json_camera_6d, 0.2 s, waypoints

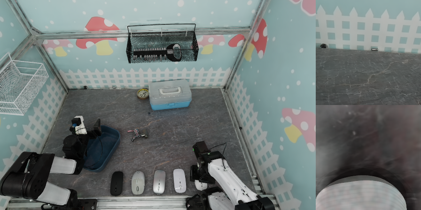R 206 362 827, 2 64 77, 99 9 -10, 63. L -359 88 890, 3 -75 67, 100 -3 -8, 93. Camera 888, -1 -63 -78
{"right": {"position": [0.206, 0.362, 0.827], "rotation": [0.128, -0.763, 0.633, 0.992, 0.088, -0.095], "gripper": 0.063}, "left": {"position": [-0.359, 0.088, 0.890], "rotation": [-0.080, -0.665, -0.742, 0.996, -0.033, -0.078], "gripper": 0.093}}

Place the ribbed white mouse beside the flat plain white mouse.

{"right": {"position": [0.205, 0.362, 0.828], "rotation": [0.140, -0.765, 0.628, 0.990, 0.100, -0.099], "gripper": 0.057}, "left": {"position": [-0.359, 0.088, 0.890], "rotation": [-0.080, -0.665, -0.743, 0.996, -0.033, -0.078], "gripper": 0.093}}
